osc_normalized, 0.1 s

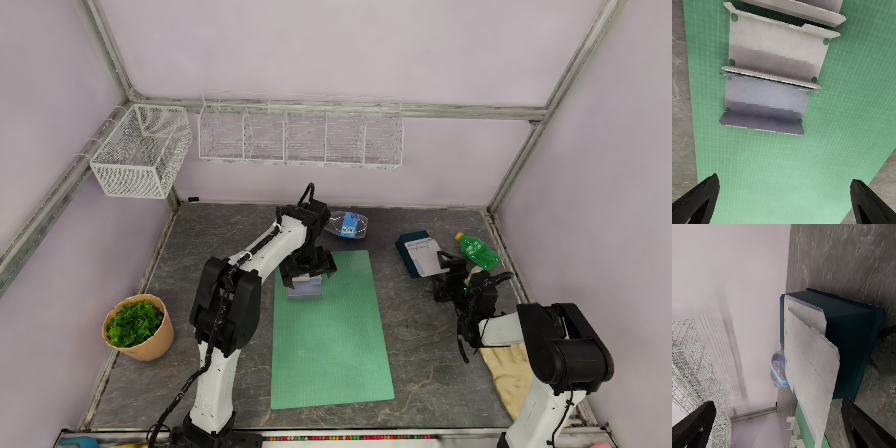R 475 -212 95, 91 32 -26, -25 -8 -97, 92. L 385 148 109, 4 -11 -99, 37 -92 11, 92. Camera -95 85 881, 66 1 -75, 7 -100 6

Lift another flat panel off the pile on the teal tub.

[0.000, 0.000, 0.000, 0.000, 0.000, 0.000, -0.99, -0.011, -0.051, 0.054, -0.052, -0.012, 0.051, -1.00]
